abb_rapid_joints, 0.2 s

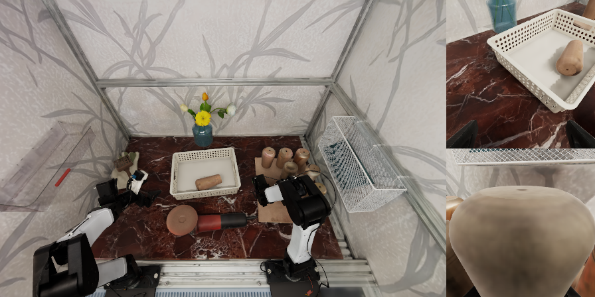R joints 15 108 41 -5 85 73, 312 -395 90, 29 -95 -9, -96 -29 0, 59. L joints 17 75 30 1 46 33, 328 274 127, 68 -55 -48, -62 -78 1, 95. Camera -91 -45 878, 64 -1 -76, -4 -100 -1
T_ROB_R: MoveAbsJ [14.8,108.5,40.9,-5.5,84.5,72.8], vmax, fine, tool0;
T_ROB_R: g_MoveTo 59.2;
T_ROB_L: MoveAbsJ [16.7,75.0,30.5,1.0,45.7,33.2], vmax, fine, tool0;
T_ROB_L: g_MoveTo 94.6;

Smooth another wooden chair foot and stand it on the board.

T_ROB_R: MoveAbsJ [14.8,113.4,40.5,-1.4,84.5,73.2], vmax, fine, tool0;
T_ROB_R: g_MoveTo 19.2;
T_ROB_L: g_MoveTo 94.8;
